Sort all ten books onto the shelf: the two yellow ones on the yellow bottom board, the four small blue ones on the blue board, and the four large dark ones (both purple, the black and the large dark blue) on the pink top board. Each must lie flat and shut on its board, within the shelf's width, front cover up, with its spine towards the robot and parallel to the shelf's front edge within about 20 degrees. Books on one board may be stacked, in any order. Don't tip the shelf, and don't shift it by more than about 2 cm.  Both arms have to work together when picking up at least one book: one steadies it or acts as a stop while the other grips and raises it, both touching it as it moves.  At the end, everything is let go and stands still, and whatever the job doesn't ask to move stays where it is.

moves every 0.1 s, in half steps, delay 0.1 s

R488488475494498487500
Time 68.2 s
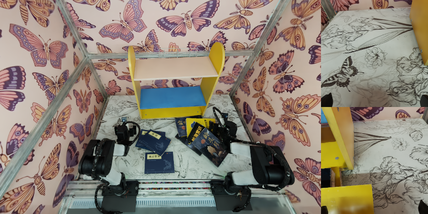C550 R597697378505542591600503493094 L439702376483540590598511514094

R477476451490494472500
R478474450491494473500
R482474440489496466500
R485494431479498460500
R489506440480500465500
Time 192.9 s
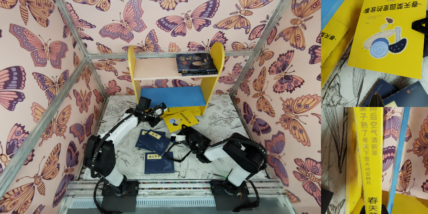C550 R535693368476523594489403521012 L500677368559573534550500414000

R456498505498526499490 L458488492502474497500
R458500506498530499490 L456490490502472497500
R442502505497532498490 L446488484501468496500
R452500500498524499490 L456494490501474498500
R455502499498526496490 L457488493502472497500
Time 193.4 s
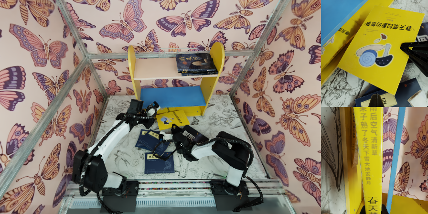C550 R519691368485522597494402521012 L492669365558567546562500422000

R456506502497528493490 L453492491502470497500
R442506505497530493490 L444490487502466497500
R452510526497524493490 L438478486506464494500
R478516552498520492490 L436472485506462494500
R499520564498518489490 L439484487503464495500
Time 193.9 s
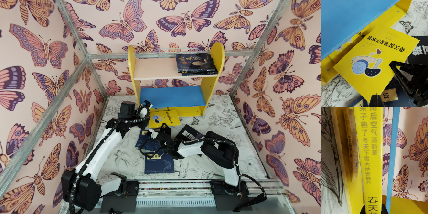C550 R504690370493521598500402521012 L483659361553560560574501433000

R514522581498516489490 L444490487502464497500
R514518588498512489490 L443498489498466499500
R508514591498506489490 L441498488498464499500
R502510566497502491490 L451508494496470499500
R496512564497498491490 L452504493497470498500
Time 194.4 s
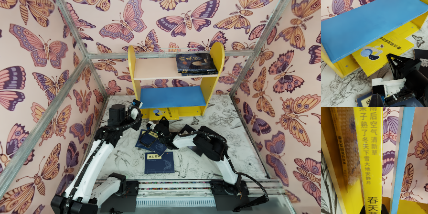C550 R505694387502521598501402521012 L474649357545551573585501447000

R493514569497498491490 L448502492498468499500
R490518584497498491490 L440494489500466500500
R497516563497498491490 L454502494497472501500
R502524559496498488490 L448496495500470500500
R499530557496498488490 L441484492503464499500
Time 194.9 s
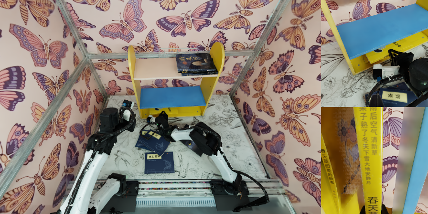C550 R505696400502521598501402521012 L466642353536546581591500460000

R493528555497498491490 L439478494506464499500
R496538550497498491490 L457488500503474499500
R501542546497500491490 L472496506500482500500
R500540536493500493514 L483504511497488501500
R501538524490500493508 L487512513496490502500
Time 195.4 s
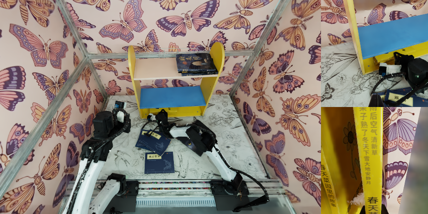C550 R504703409502523597499403523013 L460638351527541587596500471000

R500526514476498494520 L488510514496490502500
R500526512461498494511 L488510514496492502500
R505528508462500492509 L490508512498492503500
R511528502468500491500 L495504508
R517530466471502490500 L495498504
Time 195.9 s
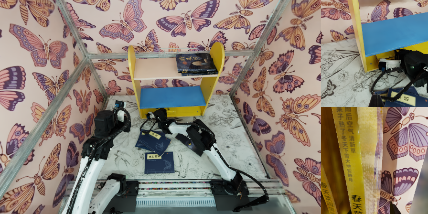C550 R502705413500533594500406533034 L459640352523544587597500474000

R517524434472500489500 L499496502
R518510418475502491500 L502496501
R516498413478500490500 L504496501
R508488422484500492500 L502496501
R511482436490502493500 L502496501
